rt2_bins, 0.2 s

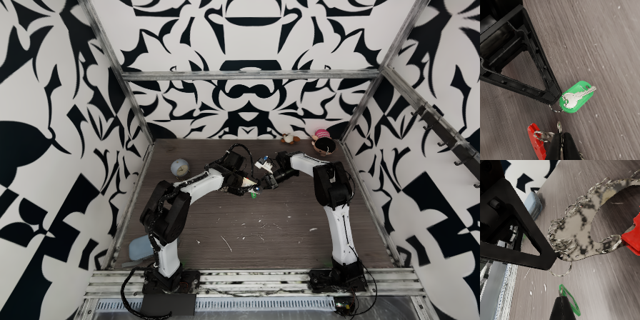R 366 -25 81, -32 89 -34, 65 -6 -76, 1. L 359 25 98, 26 -47 -84, -83 33 -45, 1. Camera -116 62 885, 62 -1 -78, -1 -100 1

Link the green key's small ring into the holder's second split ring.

0 128 128 128 128 127 128 255 128 128 128 128 128 128 255
